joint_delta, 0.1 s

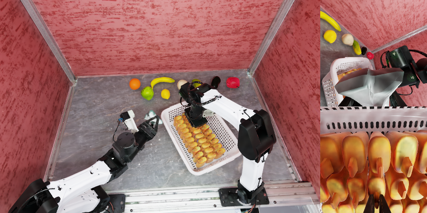R joints 30 111 92 -72 0 99, 314 -124 95, -1 -1 -100, -93 -37 1, 5. L joints -46 63 24 34 -12 -63, 276 63 224, 82 -56 -8, -21 -44 88, 41. Camera -107 44 890, 56 -1 -83, -5 -100 -2

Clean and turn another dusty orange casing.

R501500499500502500495 L500500500500500500489
